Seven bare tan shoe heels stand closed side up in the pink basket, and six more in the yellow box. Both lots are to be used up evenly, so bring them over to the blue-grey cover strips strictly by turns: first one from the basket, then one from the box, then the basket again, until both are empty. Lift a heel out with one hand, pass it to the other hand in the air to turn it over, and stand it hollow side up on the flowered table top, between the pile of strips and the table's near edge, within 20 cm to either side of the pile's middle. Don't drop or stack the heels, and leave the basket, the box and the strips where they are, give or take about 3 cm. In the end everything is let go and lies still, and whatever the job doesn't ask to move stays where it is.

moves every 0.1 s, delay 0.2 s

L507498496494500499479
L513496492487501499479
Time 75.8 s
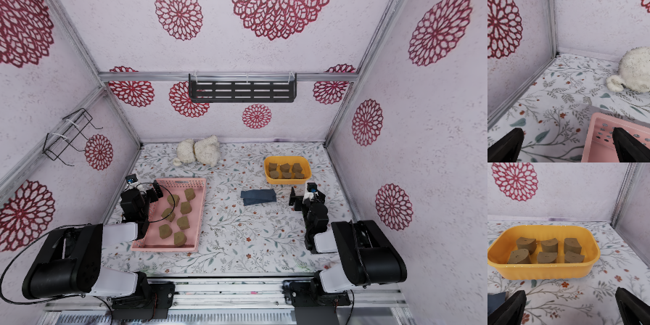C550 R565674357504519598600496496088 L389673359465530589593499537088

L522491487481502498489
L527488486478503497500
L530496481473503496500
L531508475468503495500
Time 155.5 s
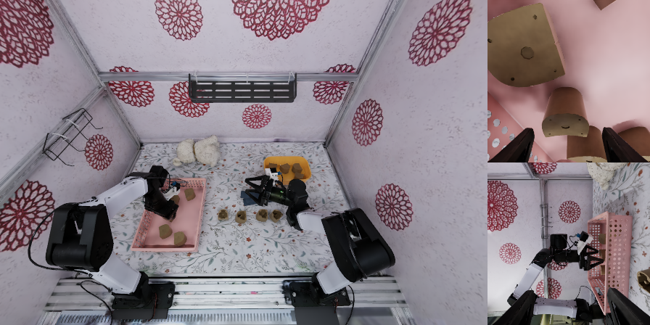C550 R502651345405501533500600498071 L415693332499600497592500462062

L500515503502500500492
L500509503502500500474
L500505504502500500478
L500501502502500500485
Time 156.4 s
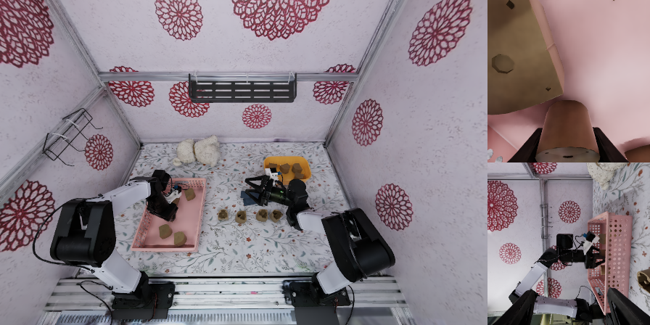C550 R502651345405501533500600498071 L415696331499600498592500462045

L509449506515502491490
L515449508515506486490
L514461508512506487490
L521465508513508486490
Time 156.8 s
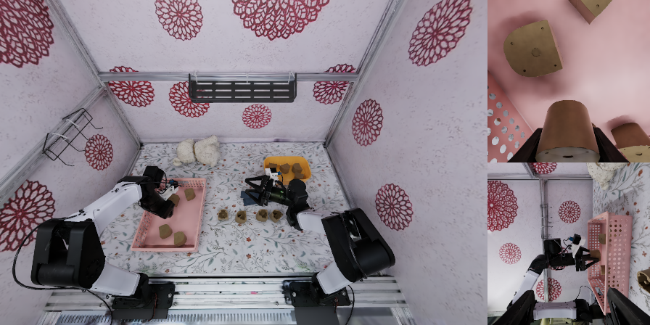C550 R502651345405501533500600498071 L417682332505599511592500460045

L529467506515511484490
L537462508519513482490
L541460510521514480490
L545464509521515480490
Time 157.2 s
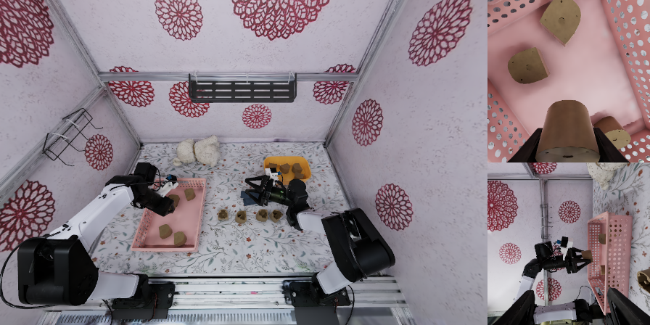C550 R502651345405501533500600498071 L423674333519596521588492453045

L546467510521514479490
L548469510522514479490
L549467512523514478490
L550467512524514478490
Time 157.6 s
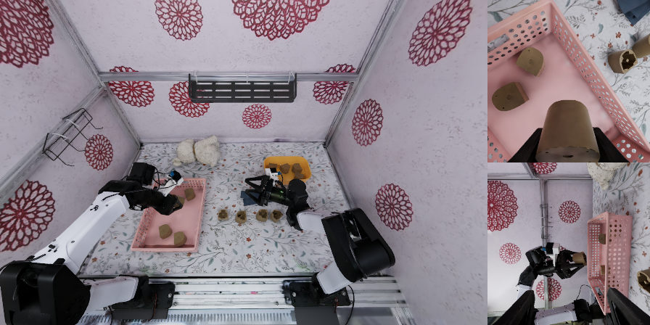C550 R502651345405501533500600498071 L436666333539586532579486440045

L550467511524514477490
L550467510524513476490
L550466510524513475490
L550468511524513475490
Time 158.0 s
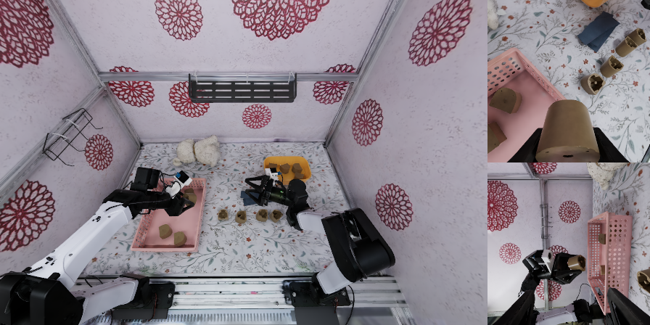C550 R502651345405501533500600498071 L451663334561570538565483426045

L550469511524514474490
L550468511525514474490
L550467510525514474490
R496500499 L550465510525513474490
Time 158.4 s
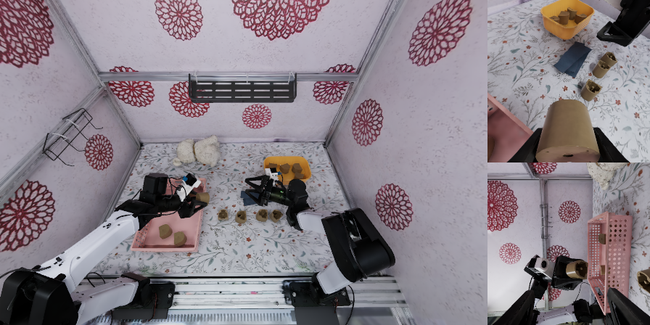C550 R502651345405501533500600498071 L463662334576552538553483417045

R494500499 L547462509525512474490
R493500498 L535462508522509479490
R494500499 L529463507520507480490
R493500499 L526465505519506482490
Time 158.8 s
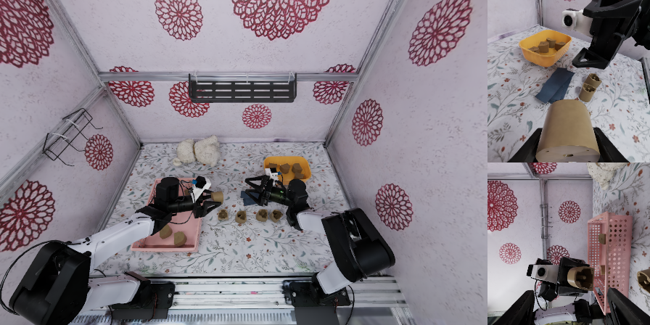C550 R502651345405501533501600498071 L477661336588533534540486409045

R493500499 L525472503516506484490
R494500499 L521476501514506486490
R495500500 L514475501513504488490
R496500500 L511476502512503489490
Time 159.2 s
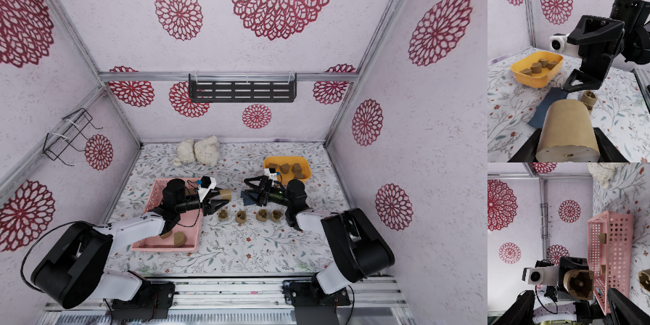C550 R500651345405501532501600498071 L484659338593519531534490406045

R495500500 L509477503511502490490
R495500500 L509480504510502491490
R495500500 L510481505509502491490
R495500500 L510479505510502491490
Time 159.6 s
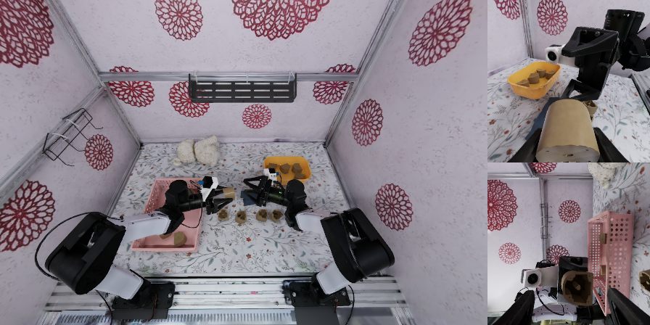C550 R500651344405501532501600498071 L487658339594513530531493405045

R495500500 L510477505510502491490
R497499500 L508474505510502491490
L506473504510501492490
L504474503509501493490
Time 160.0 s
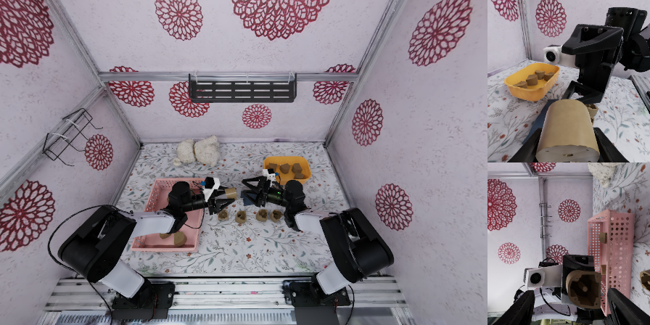C550 R499652344405501532501600498071 L488659340595510529530493405045

L503476502508501494490
L503477502508501495490
R499498500 L503478502508500495490
R499498500 L503480502507500496490
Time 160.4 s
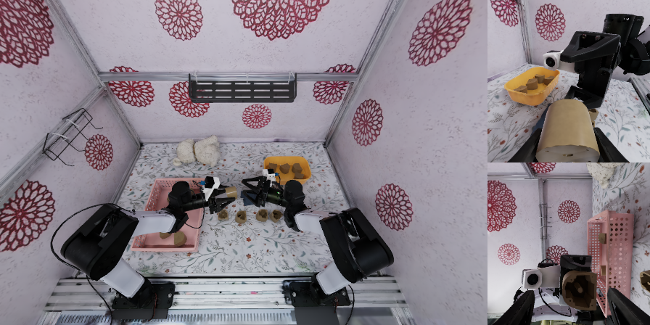C550 R499652344406501533501600498071 L489658340595507529529494405045

R499498500 L502486501505500497490
L501490501503500498490
L500494500
L500497500
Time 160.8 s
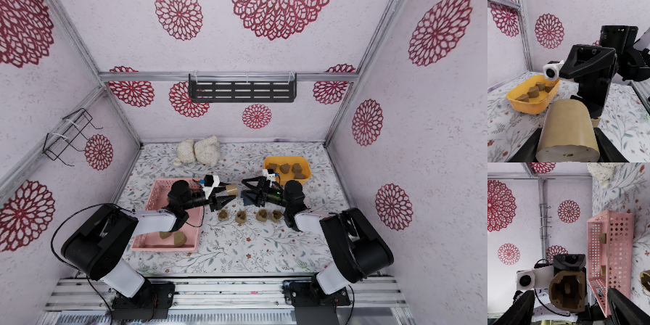C550 R499652344406501533501600498071 L490654341596503529529498404045

hold
hold
hold
hold
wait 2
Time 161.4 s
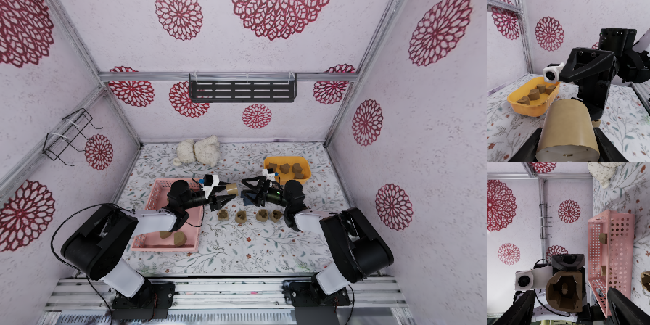C550 R499652344406501533501600498071 L490653341596502529529499404045

hold
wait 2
R492491502501501501500
R485483505502503501500
R476488503501502501500
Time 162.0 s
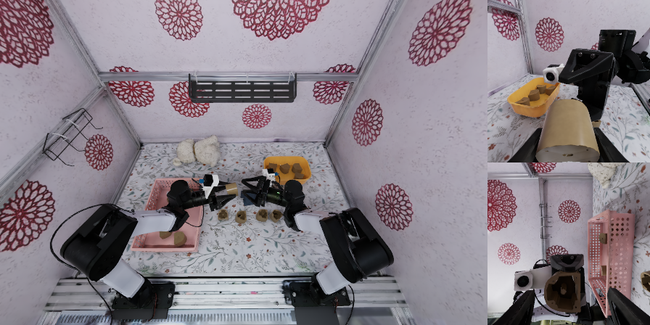C550 R498651344406501533501600498071 L490653341596502529529499404045

R474496500499502500500
R481503494
R489508492497501499500
R497508495497501499460
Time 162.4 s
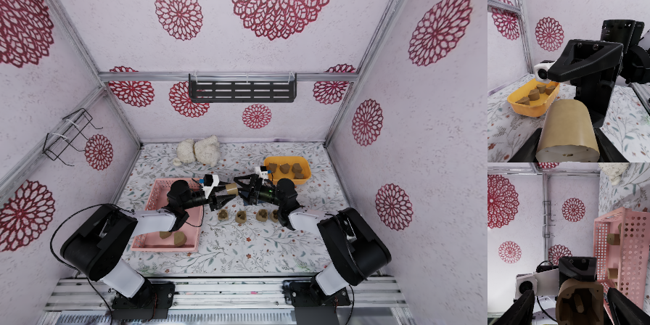C550 R489648343405499532500600501071 L490653341596502529529499404045

R502507498498501499460
R503505498498501499477
R502503498499501500487 L499504500
R502503498499501500487 L499504500
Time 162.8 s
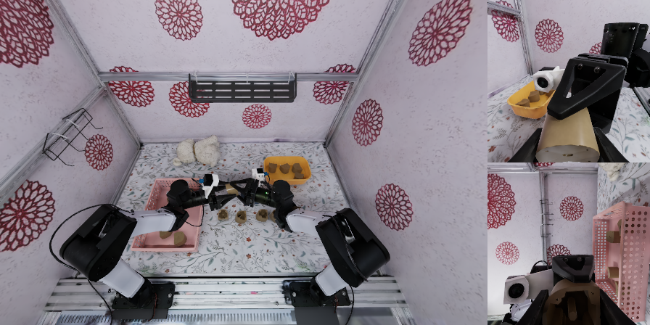C550 R488649342405501532500600499044 L490652341596501528528500404045

R502503498499501500487 L499504500
R502503498 L495504498499499500528
R502503498 L491504496499499500528
R507500500500498498490 L485504493499500500520
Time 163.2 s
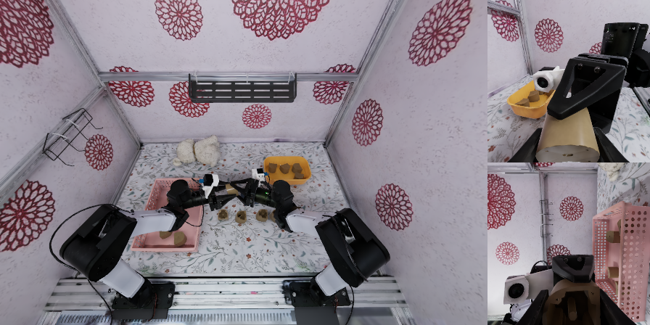C550 R488649342406501533500600498044 L490652340596502528528500404052

R512496502501495497490 L481502491
R522497499503492492490 L475499493501501500500
R530498497506490489490 L473498494501503499500
R536499493510489485490 L477498508500505499500
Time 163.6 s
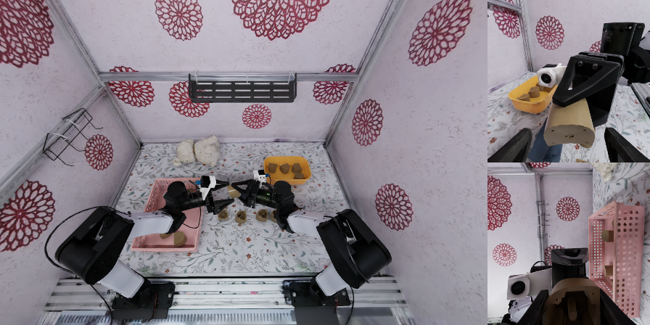C550 R492651343406505532504600497044 L485653339596503529529498404071

R537502490512488482490 L484499520498508498500
R539507489513488480490 L490499529495510496500
R540511487512487479490 L492500534492512495500
R540518486510487478490 L491501532490512495500
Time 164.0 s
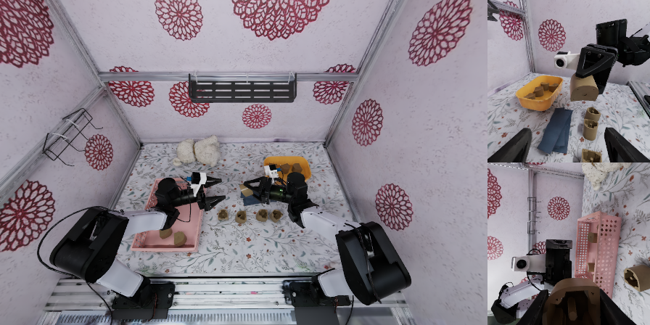C550 R505650344406516530520597510044 L479652346597501526526497403071

R540522484509487478490 L490500531489512495500
R526519482505488484490 L493500519492510496500
R526518480505488485490 L493502519491510496500
R530517481505488484490 L493503522490511496500
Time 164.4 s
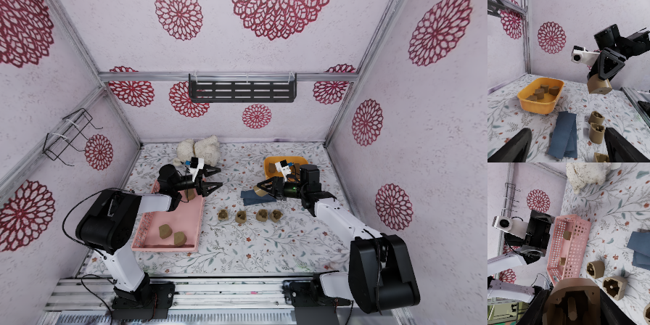C550 R518654344410534528541588524044 L476651358598497517517486402071

R526511487504491488490 L494503520492508497500
R529513486505491486490 L496504511491507497500
R531517482505490484490 L501504499491507498500
R539518486507490482490 L503503498494506498500
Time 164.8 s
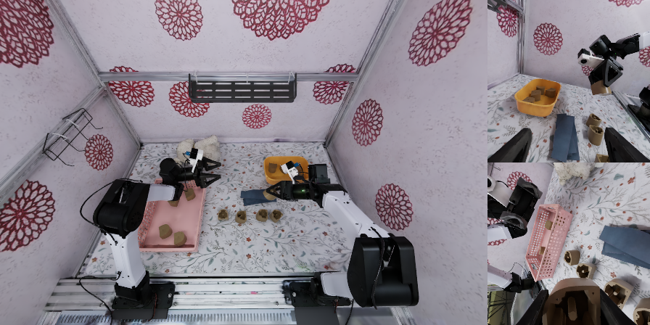C550 R526658341414546525552578535044 L475651363599494509508478403071

R542518489509490481490 L501505499496504499500
R539523487509489481490 L500505500
R537526485509488481490 L500505501
R525520487506490487490 L500506501
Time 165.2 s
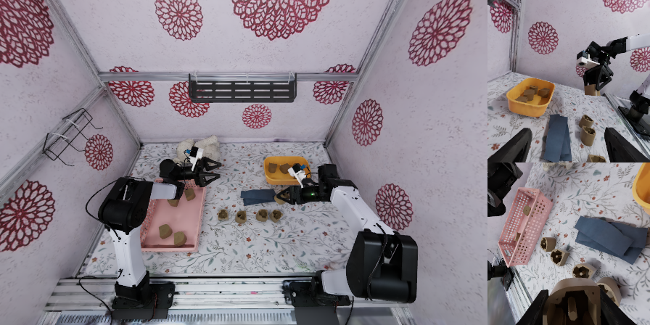C550 R539664340424559526564561547044 L475651363600493505503473404071

R525519491508491487490 L499507502
R527519493509492486490 L499507502
R530526495511492484490 L500504501
R529530497513492482490
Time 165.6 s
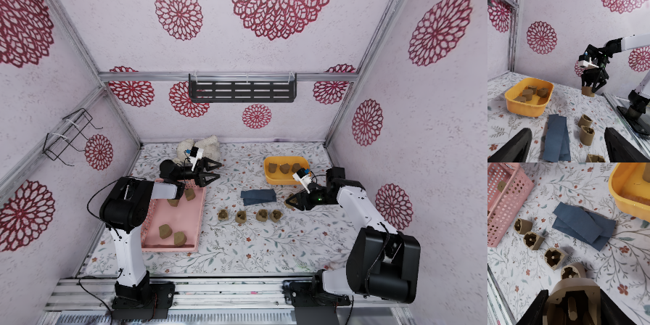C550 R549669338433569528568543559044 L475652363600493504502473404071

R516535496512491484490
R506534496510491487490
R500528498508492490490
R497521501504495495490
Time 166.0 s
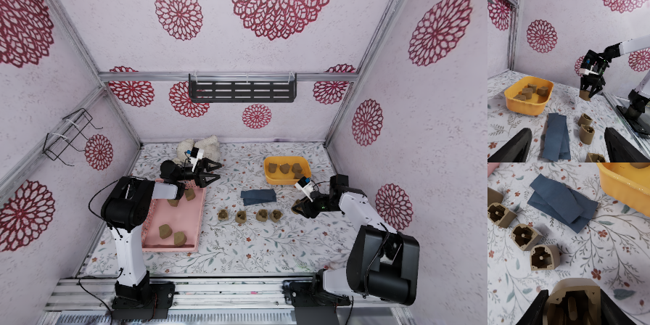C550 R556682336444577530569524568044 L475652363600493504502472404071

R495516501500497500490
R494515500496499503490
R493516497494499504490
R492515495493500505490
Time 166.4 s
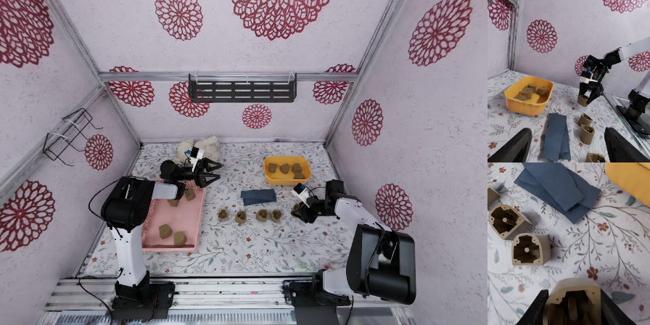C550 R556687337447579532568516572044 L475652363600493504502472404071

R493512494493500505490
R493511494493501505490
R492511493492501505490
R491511492492501505490
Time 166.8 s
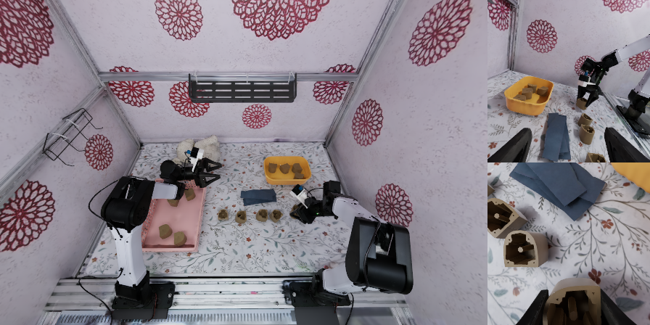C550 R555691336447580529567519572044 L475652363600493504502472404071

R492509492492501505490
R493507493493501505490
R494505493494501505490
R494504494494501505490
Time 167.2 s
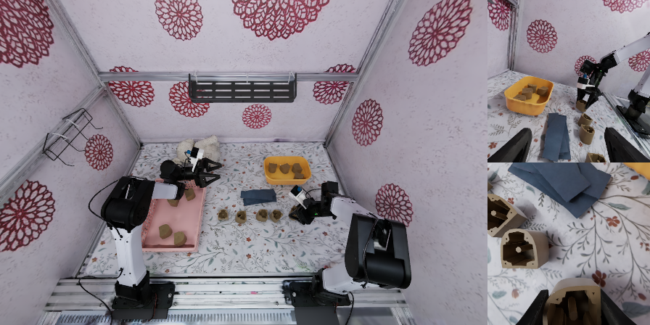C550 R554693336446580527566520572044 L475652363600493504502472404071

R494503494494501505490
R494503494494501505490
R495502494495501505490
R495499495497501504490
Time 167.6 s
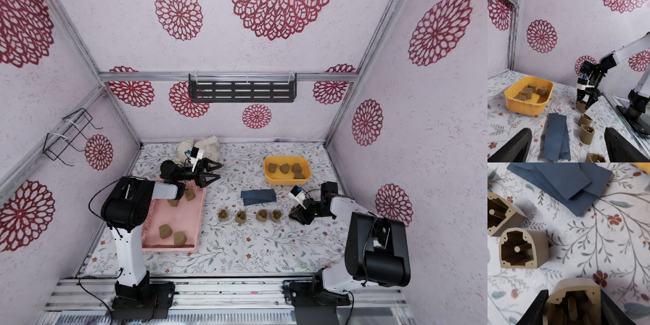C550 R554694336446580525567522571044 L475652363600493504502472404071

R495498497498500504490
R497498498499500503490
R498498499
hold
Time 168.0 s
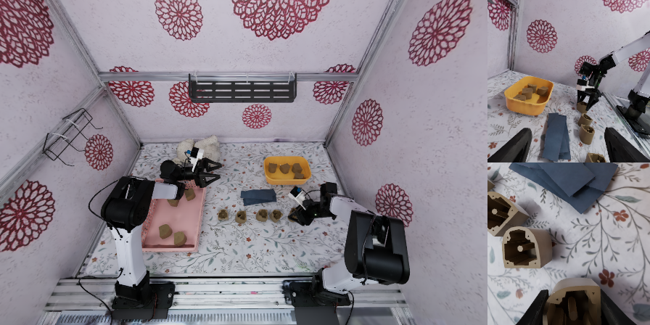C550 R553694334444579523566526570044 L475652363600493504502472404071

hold
hold
hold
hold
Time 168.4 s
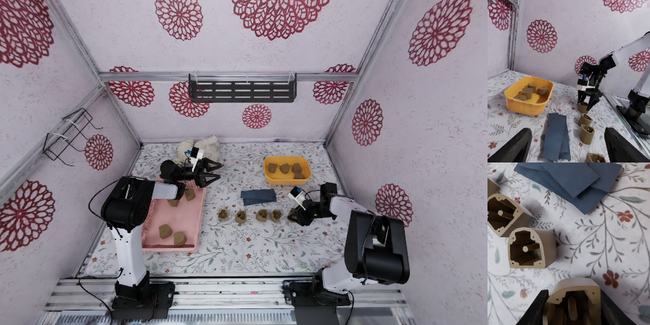C550 R552694334443579523566527570044 L475652363600493504502472404071

R500506500500500500507
R500512498499500500500
R499509497499500500516
R499504496500500500516
R503495501502501499510
R506489505504502499500
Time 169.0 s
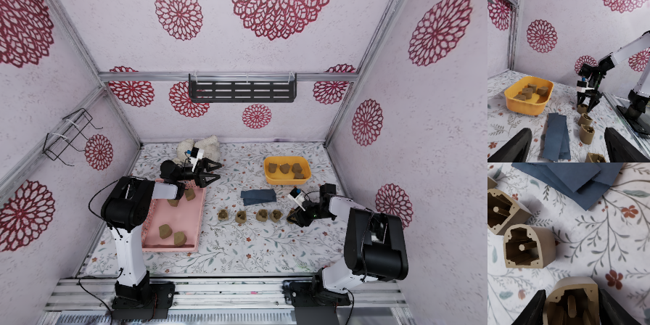C550 R552696333443579521566529570059 L475652363600493504502472404071

R506480505506502498500
R506471505509501497500
R507462505511501497500
R508459504511501496500
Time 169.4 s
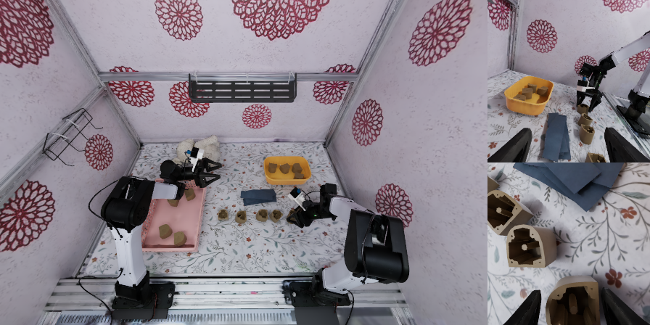C550 R553692334443579524566526570059 L475652363600493504502472404071

R509460505504506494505
R508462505498510493505
R512469512492517491500
R514475515488521491500
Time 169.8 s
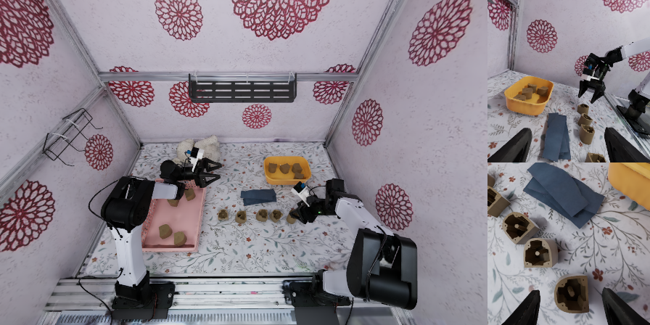C550 R554680336446578533570519569063 L475652363600493504502472404071

R517481521486524491500
R519485525486526491500
R521492529485527491500
R521495530486528490500
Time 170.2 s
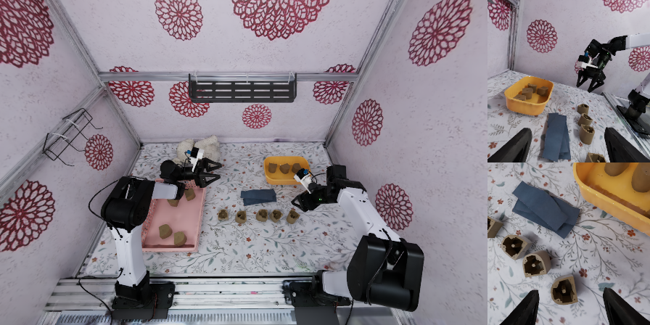C550 R557670344457584534582520554063 L475652363600493504502472404071

R521499532486528490500
R521501532487528490500
R521504532487528490500
R521506531487527490500
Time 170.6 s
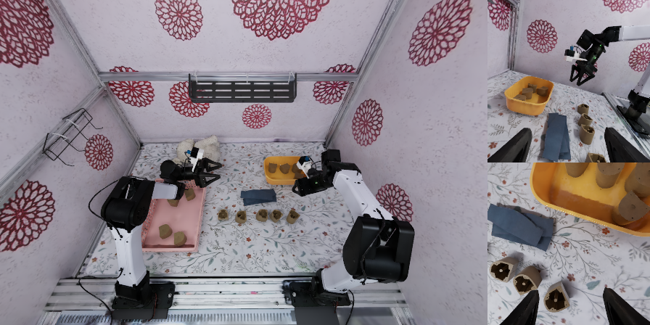C550 R560669356470590531593521530063 L475652363600493504502472404071

R521508530487527489500
R520509529487527489500
R520511527487527489500
R519512526487527489500
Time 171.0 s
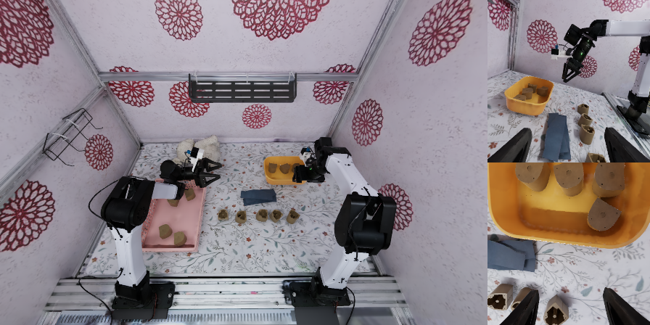C550 R563671367482595524598517504063 L475652363600493504502472404071

R519514526487526489500
R518515525487526490500
R515511514490519491500
R513511509492517492500
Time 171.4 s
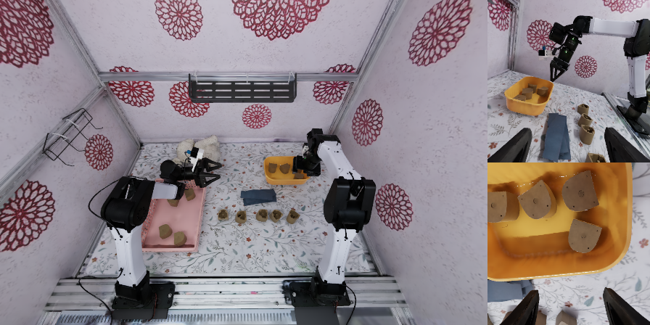C550 R566675379492598516597511479063 L475652363600493504502472404071

R512509506493514492500
R511508513495513492500
R510510512495511492500
R510510506495509492500
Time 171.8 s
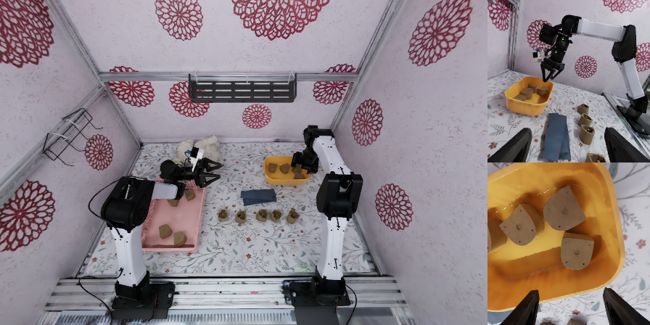C550 R568678385496599511593507465063 L475652363600493504502472404071

R509509501496507493500
R508509499497505493500
R508509500499503494500
R508511502500503494500
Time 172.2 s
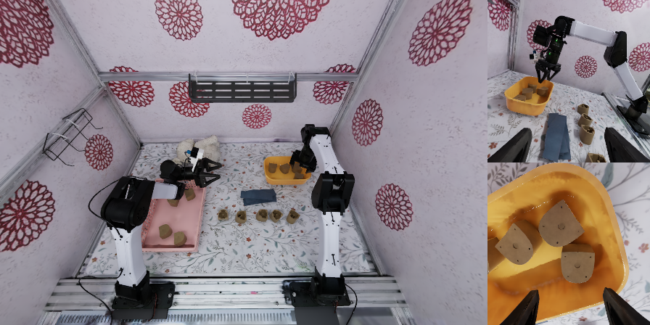C550 R568680386498600508591505458063 L475652363600493504502472404071

R507514503500502494500
R507511505501502494500
R508506506502501494500
R507504505502501494500
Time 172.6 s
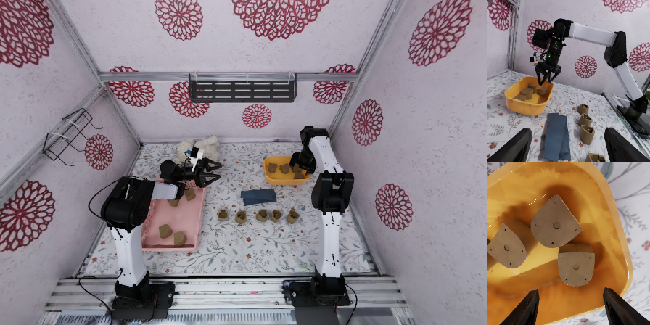C550 R568683386499600506590504456063 L475652363600493504502472404071

R507504503501501494500
R507504503501501494500
R507503503501500494500
R507502502501500494500
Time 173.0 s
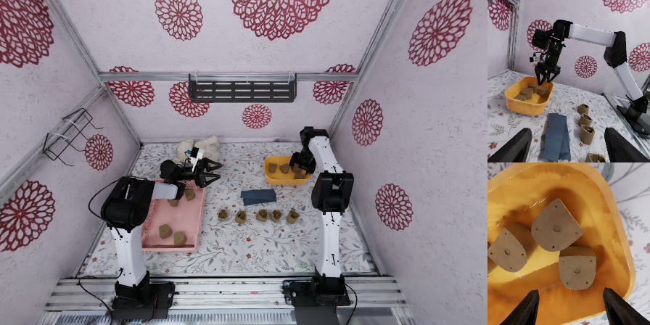C550 R568684387499600507590504456063 L475652363600493504502472404071

R505501501500500496500
R503500501
R502499501
hold
